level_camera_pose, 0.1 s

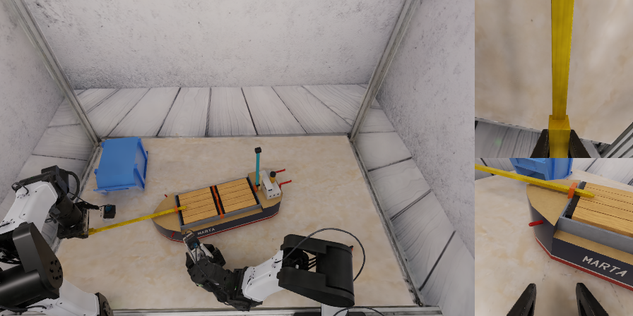R -133 803 330, -55 43 72, 78 -6 62, 43. L -471 763 373, -1 100 0, 30 0 -95, 16. Camera 865, 0 75 66, 100 1 0
R467701333445543572578494562043 L382691343499600500530500405016

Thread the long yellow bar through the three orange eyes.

R467701333446543572578494562043 L389691345499600500531500405000
